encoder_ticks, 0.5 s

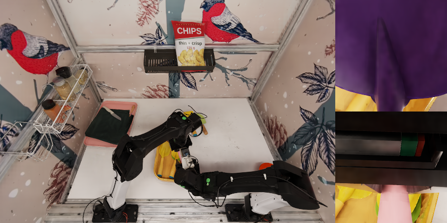R joints 78 84 41 -5 50 39, 202 -6 127, 84 25 -48, 29 -96 1, 45. L joints -50 116 106 -79 -2 -66, 260 8 128, 5 2 -100, 28 -96 -1, 16. Camera -130 61 874, 65 0 -76, 0 -100 -1
2934,3002,2516,1992,2622,2487,45,1483,3370,3258,1153,2020,1299,16

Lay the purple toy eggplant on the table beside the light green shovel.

2933,3002,2515,1992,2623,2486,0,1483,3370,3257,1149,2016,1301,0
